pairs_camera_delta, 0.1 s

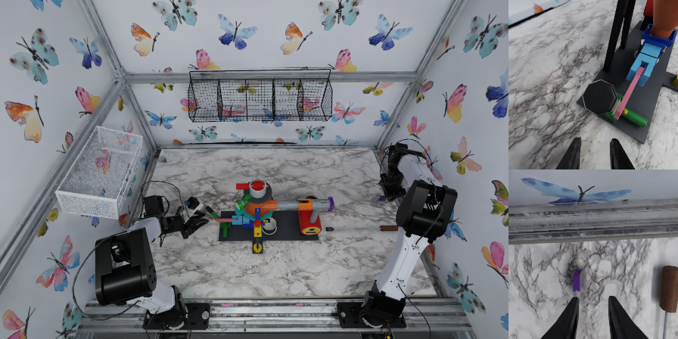R 547 106 958, 27 60 75, -5 79 -62, 33. L -189 183 882, 75 -3 67, 52 66 -55, 29. Camera 881, 0 -63 -77

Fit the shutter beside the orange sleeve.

R: position x=-2 y=-2 z=+11 rotation rx=-1.5 ry=-0.9 rz=+1.4 grip=-1 | L: position x=+0 y=+0 z=+0 rotation rx=+0.1 ry=+0.0 rz=+0.0 grip=+1
